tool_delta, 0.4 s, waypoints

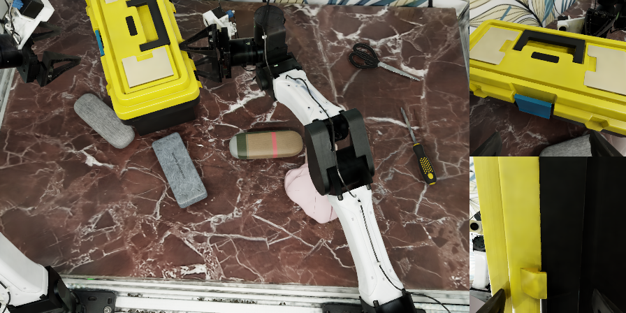R -103 766 498, -100 2 -9, 2 100 0, 79. L -324 671 461, 69 55 47, 56 0 -83, 79. Camera 891, -1 94 34, 100 1 0

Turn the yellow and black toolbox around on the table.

R503498499500502500501 L500500500500500500499
